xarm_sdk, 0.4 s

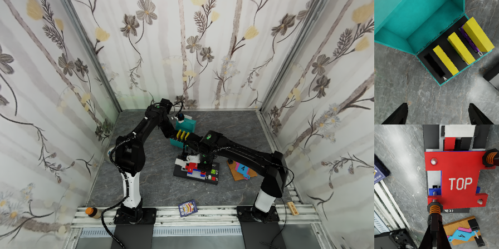R 192 -42 163, 0 -1 -100, 97 -23 0, 7. L 430 149 155, 21 -18 -96, -87 -48 -11, 78. Camera -130 52 908, 63 -1 -78, -2 -100 0
right.set_servo_cartesian([191.9, -42.2, 163.1, 179.8, 0.7, 76.8])
right.set_gripper_position(64)
left.set_servo_cartesian([430.0, 148.8, 154.6, -173.6, -14.9, -63.1])
left.set_gripper_position(690)

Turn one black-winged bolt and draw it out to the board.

right.set_servo_cartesian([190.0, -44.4, 163.4, 179.6, 1.1, 76.8])
right.set_gripper_position(0)
left.set_servo_cartesian([429.8, 148.8, 154.3, -173.7, -14.9, -63.1])
left.set_gripper_position(692)
